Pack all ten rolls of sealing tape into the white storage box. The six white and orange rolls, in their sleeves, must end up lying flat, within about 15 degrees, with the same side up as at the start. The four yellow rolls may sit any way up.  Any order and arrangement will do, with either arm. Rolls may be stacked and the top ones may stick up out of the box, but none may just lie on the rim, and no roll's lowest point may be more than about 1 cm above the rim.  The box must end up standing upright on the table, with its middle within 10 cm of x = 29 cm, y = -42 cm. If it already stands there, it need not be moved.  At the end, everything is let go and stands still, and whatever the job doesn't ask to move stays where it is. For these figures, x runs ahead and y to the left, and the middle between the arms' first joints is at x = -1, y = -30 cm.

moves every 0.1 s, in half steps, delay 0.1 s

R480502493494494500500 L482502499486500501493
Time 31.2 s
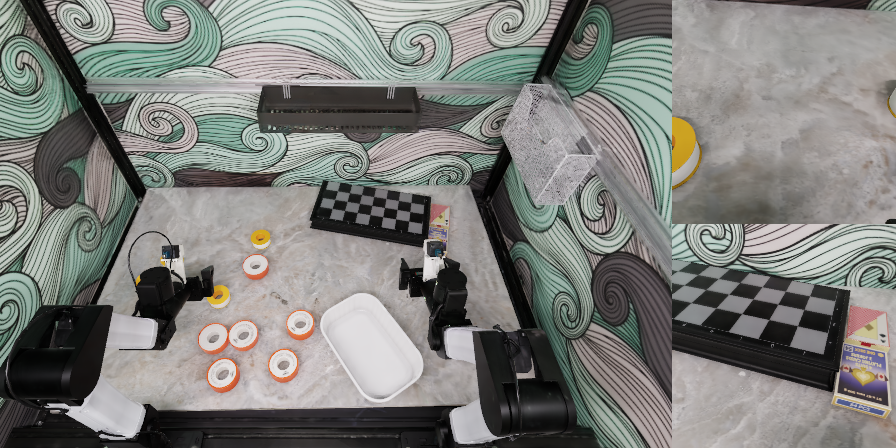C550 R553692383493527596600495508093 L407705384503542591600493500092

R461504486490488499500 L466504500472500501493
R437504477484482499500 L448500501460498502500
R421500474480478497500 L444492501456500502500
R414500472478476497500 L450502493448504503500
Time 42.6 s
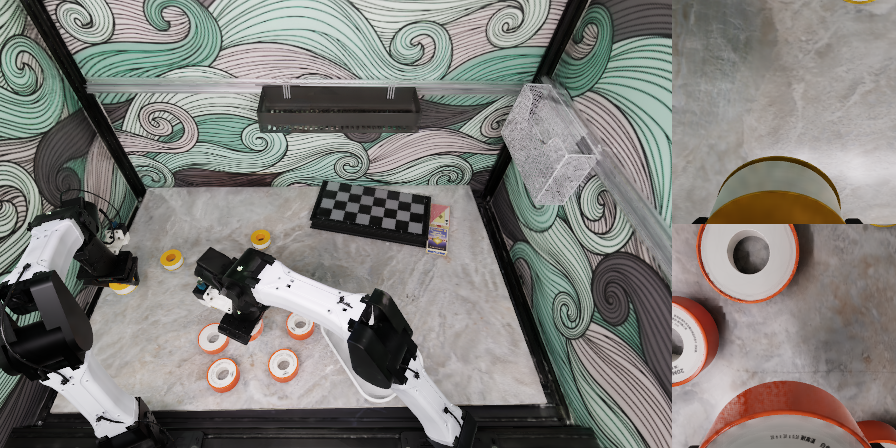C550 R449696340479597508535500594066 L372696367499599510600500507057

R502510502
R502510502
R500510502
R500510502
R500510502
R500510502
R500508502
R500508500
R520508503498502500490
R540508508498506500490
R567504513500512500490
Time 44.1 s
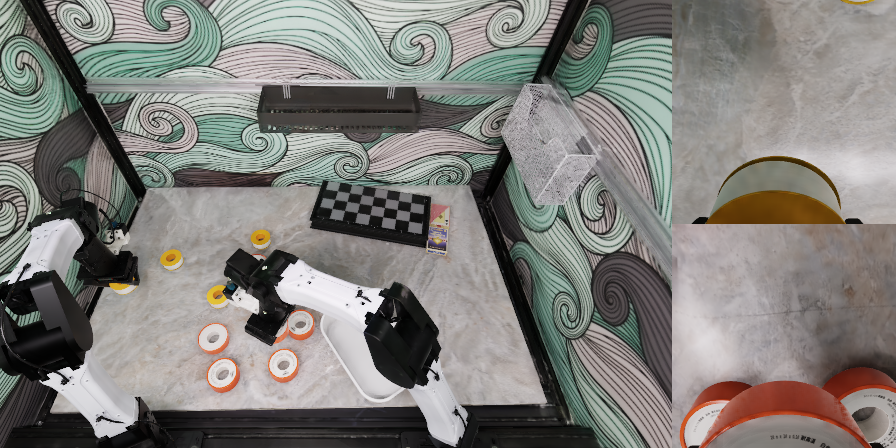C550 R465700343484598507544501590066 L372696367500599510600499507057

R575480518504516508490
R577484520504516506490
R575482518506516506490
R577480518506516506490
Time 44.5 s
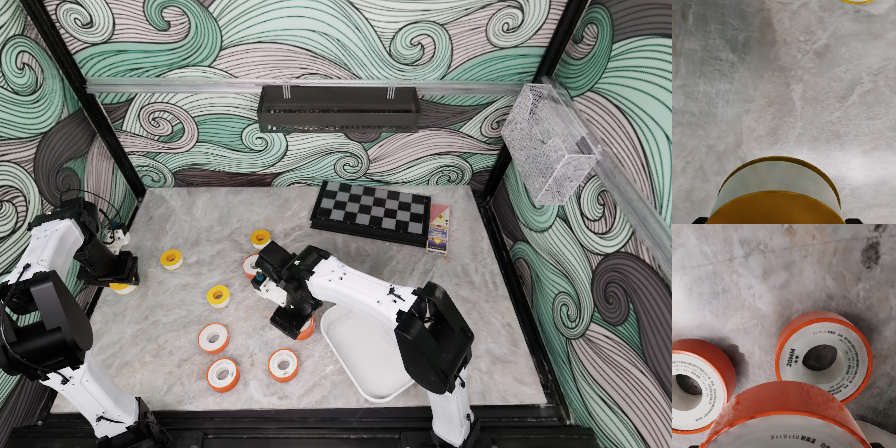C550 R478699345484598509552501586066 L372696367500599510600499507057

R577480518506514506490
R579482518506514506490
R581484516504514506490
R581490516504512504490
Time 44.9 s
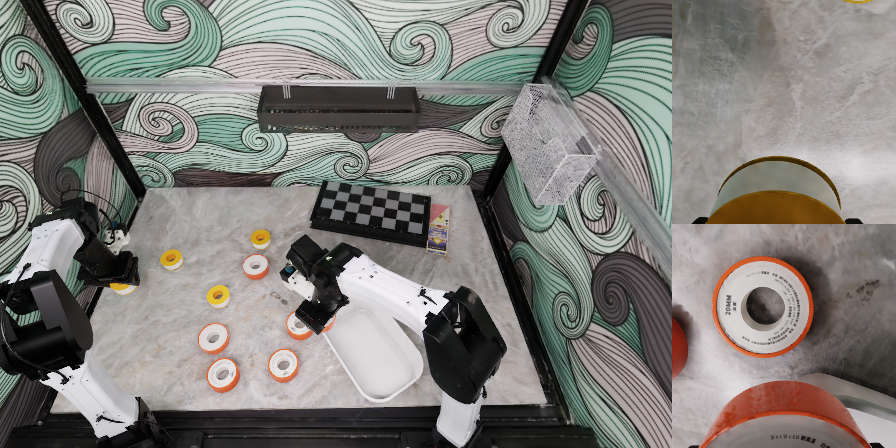C550 R493698348484598512562501578066 L372697367500599510600499507057

R579492516504510504490
R561516511504506504490
R544540506504504504490
R518562503504498504490 L520500493500504500490
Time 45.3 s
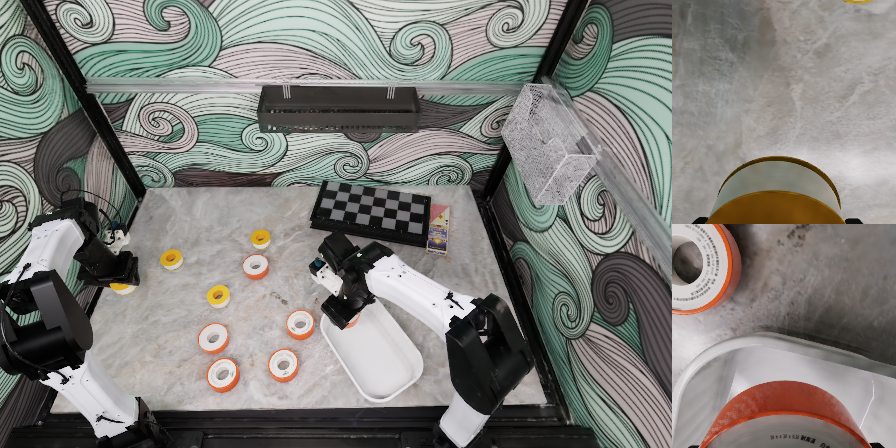C550 R505700350486598513568500573067 L372697367500599510600499507057

R502570506506496506490 L539500488500510500490
R491568513508496508490 L563500479500514500490
R487572515506496506490 L579490476502518502490
R487564515504496506490 L583478478506518504490
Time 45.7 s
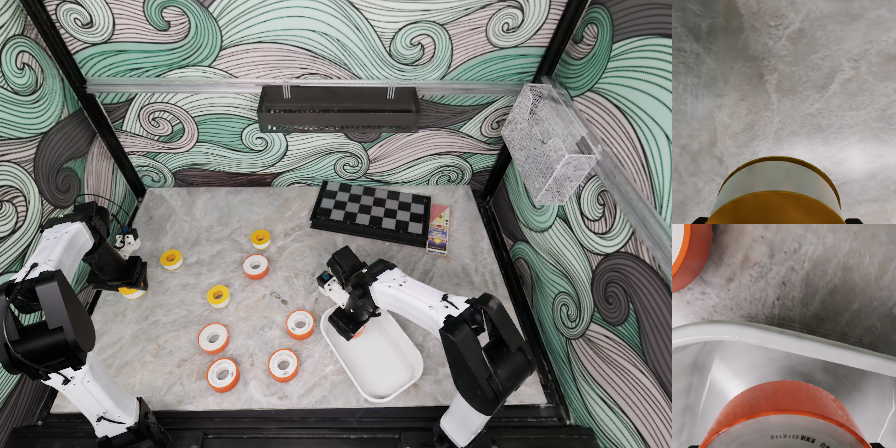C550 R508711349486598514569500573067 L378700365502600507600498501057

R489554513504496504490 L581476480508516504490
R491528511504496506490 L579480478508514502490
R490512509504496504490 L579486474506512502490
R492506504 L577488474506512502490
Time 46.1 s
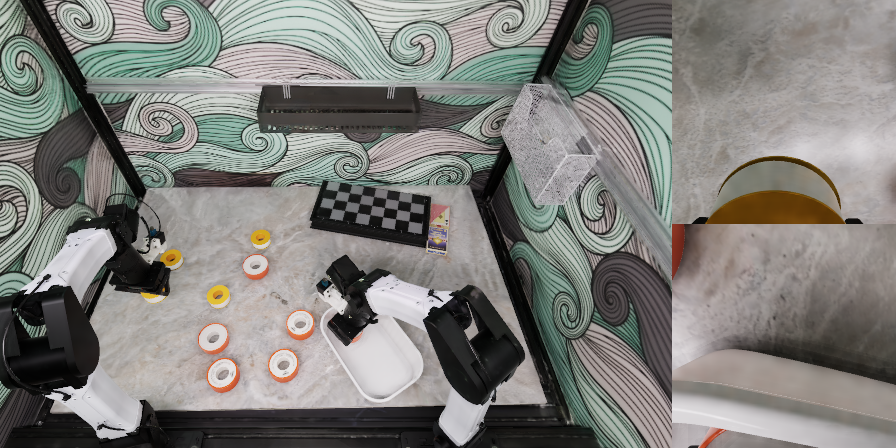C550 R507719350485598515569500573067 L393698362502600508599499488057

R496506500 L579488476506510502490
R498508498500496500514 L577486476506510502490
R500508496498496500514 L577486476506510502490
R500508496498496500511 L575488474504510502490
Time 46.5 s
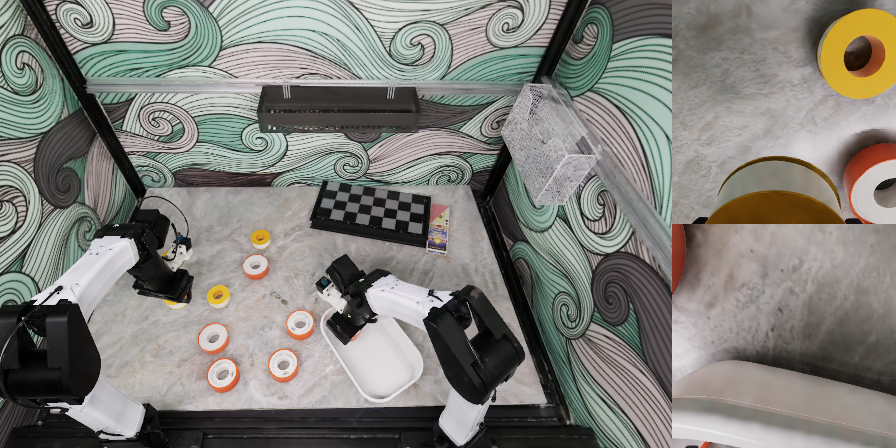C550 R506719351484597516569499573079 L409698357504600507597498475057

R502508496 L575488474504510502490
R502490496 L575490474504510502490
R500472496 L575490472506510502490
R500442496 L571490474506508502490
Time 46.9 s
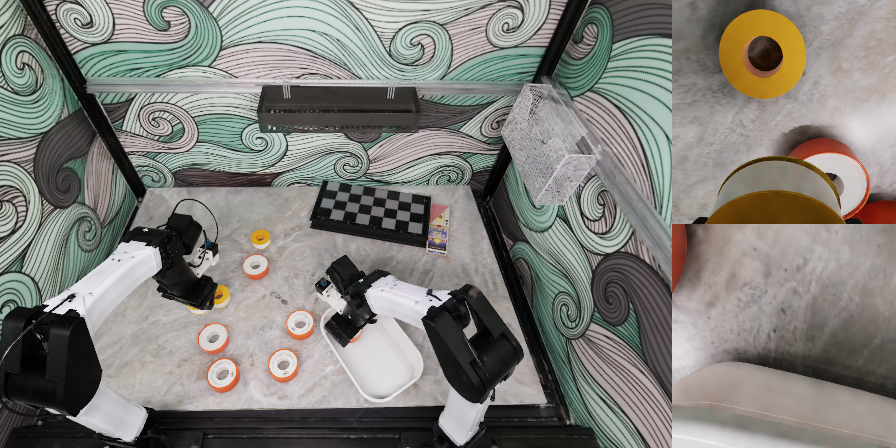C550 R506719350485598515567499574080 L423698354505600507593498464057

R498412500 L567488476506508502490
R496410504 L545488484506502502490
R506406508502510504500 L547490485506504502490
R518410507500520502500 L555488485506506502490
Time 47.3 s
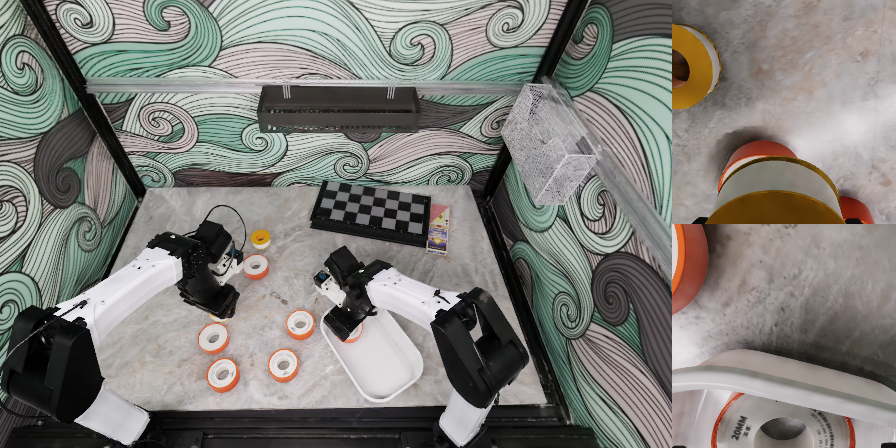C550 R506711351484598515567499574080 L434698350506600506590497457057

R533420516498534502500 L567488482506508502490
R539426524500546502500 L577488482506510502490
R546442530500554500500 L577490488506510502490
R550452533500556500500 L578490490506510502490
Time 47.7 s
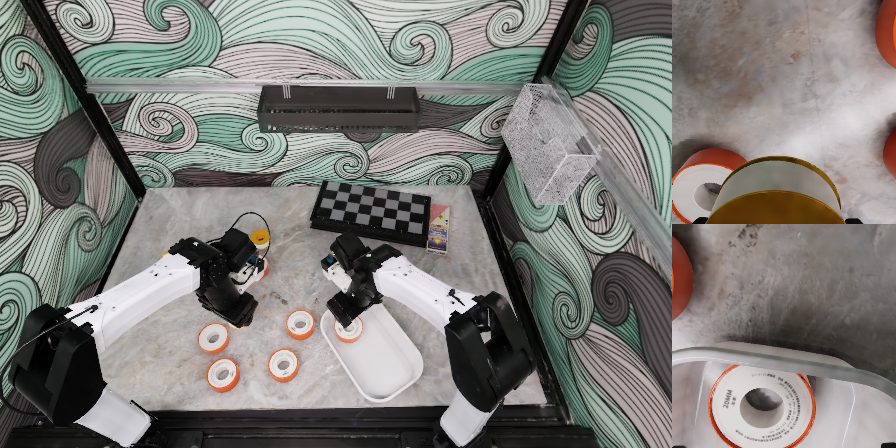C550 R509702355485598516577501564080 L445697345507600506586497449057

R552460539502558500500 L578490490506510502490
R552468543502558500500 L578490490506508500490
R552476545502558498500 L577490488506510500490
R551484547500558498500 L577490488506510500490
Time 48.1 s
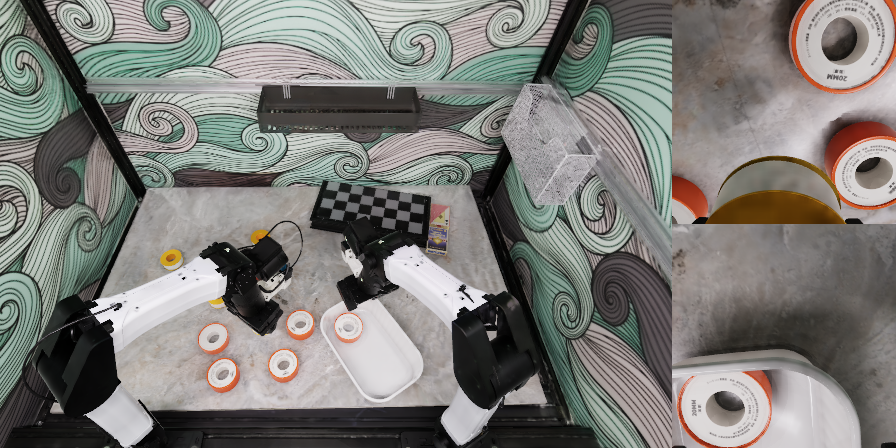C550 R516698360489597520591502542080 L459698342507600505580497440057

R553490547500558498500 L579490488506510500490
R553490547500560498500 L579490488506510502490
R553488547502560498500 L577490486504510502490
R553486549502558498500 L575492484504512502490
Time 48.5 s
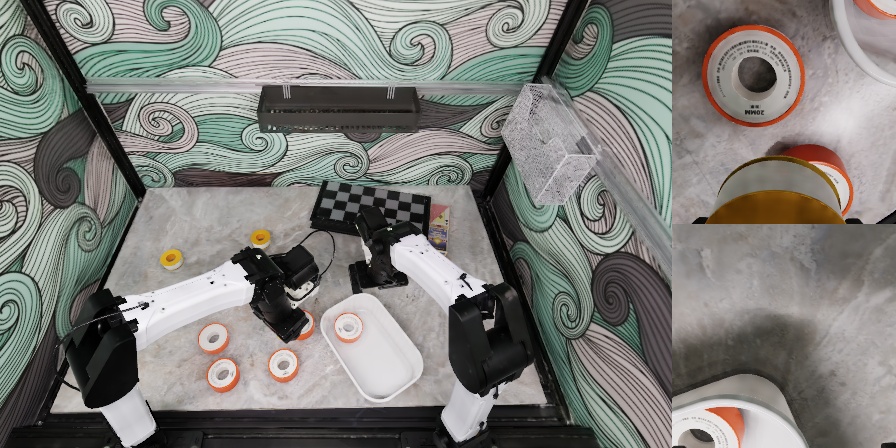C550 R523698367495598520599502516080 L474698338509599505573497432057

R548486544502554498500 L573492484504512504490
R544486538502548496500 L571492482504512504490
R529486522502534496500 L573492482504512504490
R519486511502522496500 L571492482504512504490
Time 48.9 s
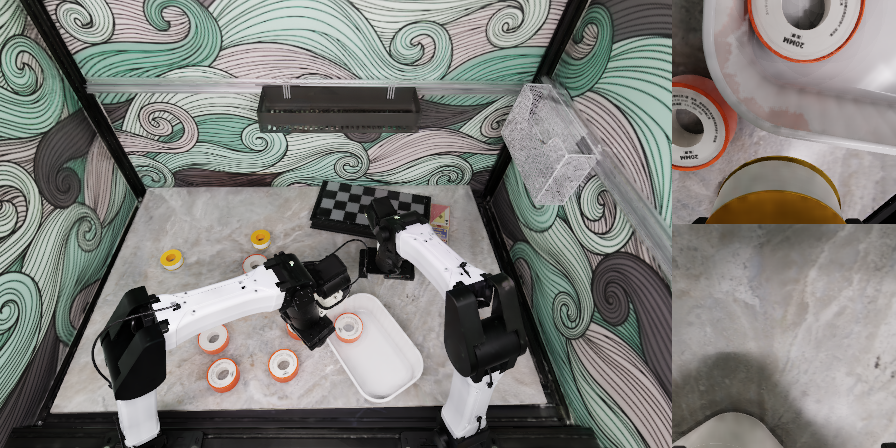C550 R529698374499598521600502493080 L488698335510599505566497425057

R514486503502514496500 L571492482504512504490
R512486503502510496500 L569494482502512504490
R510486505504508496500 L569496480502514504490
R508488506504506496500 L569500480502514506490
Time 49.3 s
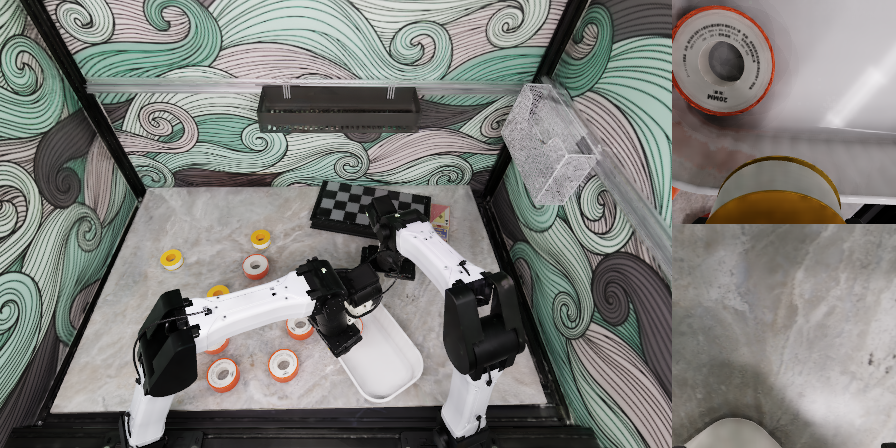C550 R530698374501598521599501487080 L502697331511599504558497419057

R506492504 L555522481502514506490
R504494502 L541542484502512506490
R502496500 L516564493502508506490
L508568502504504504490
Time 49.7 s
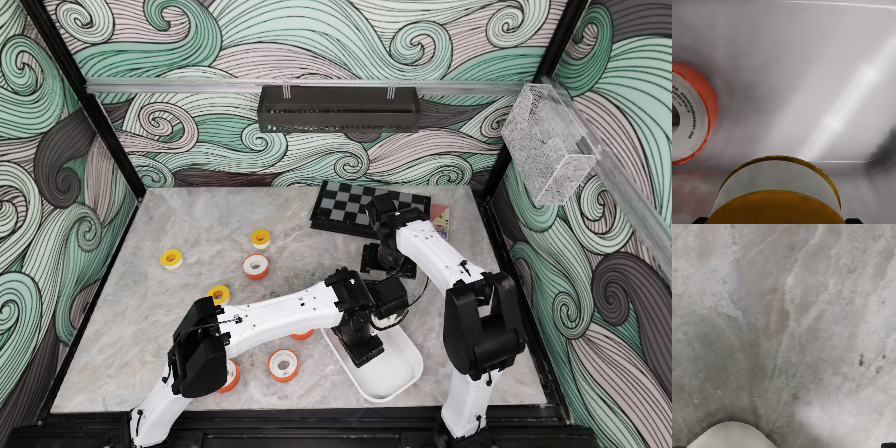C550 R531697375504598522599500485080 L512703327509600503551498414057

L502558508
L505552510
L505544512
L505540510
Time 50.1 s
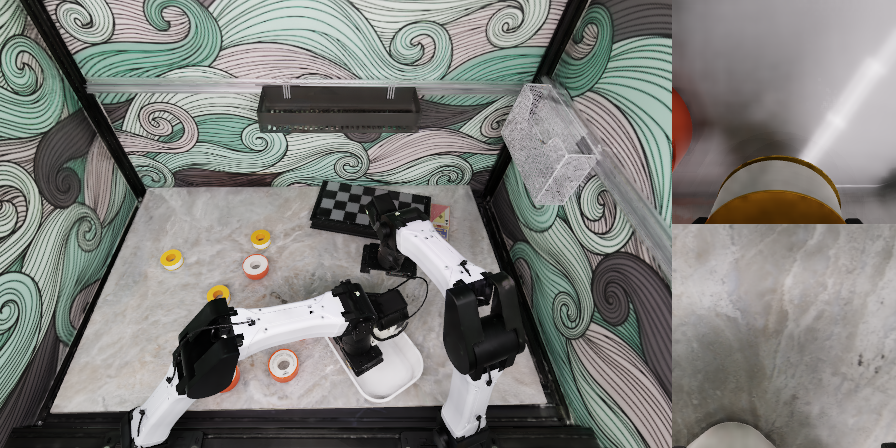C550 R531697375504598522599500485080 L512711326509600502550498414057

L503538510
L502532508
L500528508
L498526508
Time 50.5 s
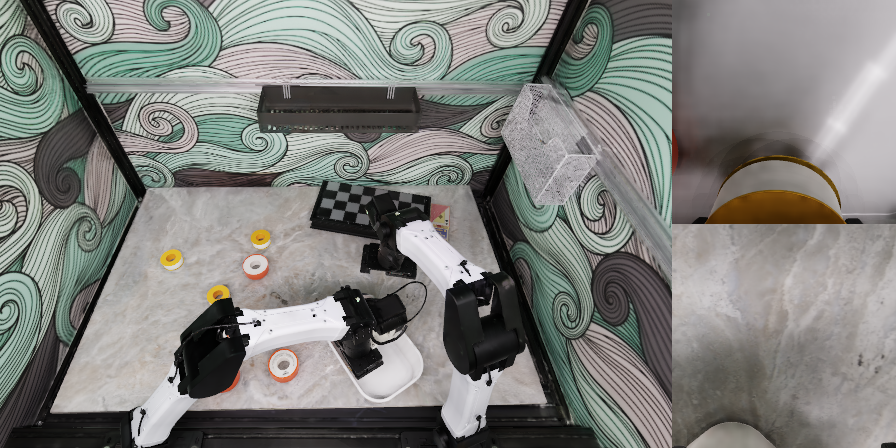C550 R531697375504598522599500485080 L513716327509600503550498414057

L496526508
L496528506
L494524506
L494518506
